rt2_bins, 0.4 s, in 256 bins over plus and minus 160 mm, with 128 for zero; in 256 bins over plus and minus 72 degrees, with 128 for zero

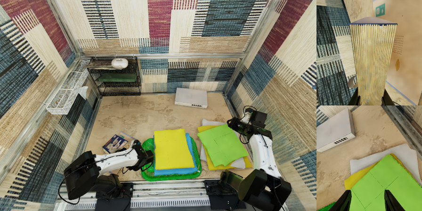R 303 -400 186, 69 0 -72, -38 -86 -35, 50. L 168 288 114, 49 67 -55, -33 -45 -83, 26. Camera -112 60 890, 63 -1 -77, -3 -100 -1

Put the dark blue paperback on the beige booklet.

0 128 128 128 128 128 128 113 124 123 114 123 131 126 189
